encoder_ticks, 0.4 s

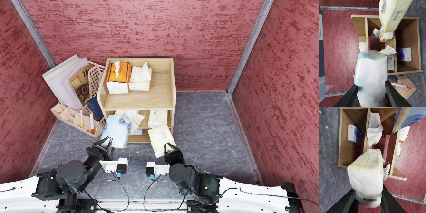R joints 77 38 26 -9 53 -78, 188 -114 244, 91 35 -21, 16 15 98, 40. L joints -79 38 34 -5 -54 82, 178 102 310, 90 -42 -10, -10 3 -99, 41. Camera -139 -87 905, 64 1 -77, 1 -100 0
2921,2480,2345,1951,2655,1165,40,1150,2480,2436,1991,1436,2980,41

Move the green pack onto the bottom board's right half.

2878,2464,2237,2054,2562,1183,34,1143,2592,2571,1983,1429,3004,36
